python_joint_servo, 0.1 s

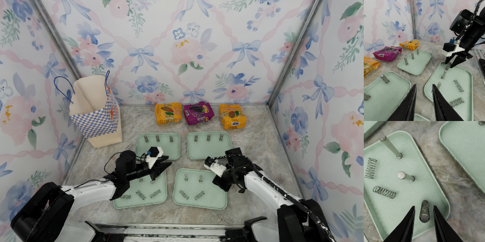R joints 13 71 33 -30 -18 -37, 235 -198 50, 28 39 -88, 79 -61 -2, 35. L joints -33 84 29 38 30 9, 284 21 152, 42 -87 -26, -90 -44 1, 30. Camera -103 -56 878, 64 1 -76, -3 -100 -3
right.servo_j([0.219, 1.238, 0.575, -0.519, -0.316, -0.639])
right.gripper.move(0.035)
left.servo_j([-0.576, 1.457, 0.512, 0.655, 0.516, 0.149])
left.gripper.move(0.030)

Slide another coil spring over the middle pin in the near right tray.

right.servo_j([0.216, 1.233, 0.584, -0.528, -0.318, -0.640])
right.gripper.move(0.036)
left.servo_j([-0.577, 1.456, 0.512, 0.654, 0.513, 0.186])
left.gripper.move(0.031)
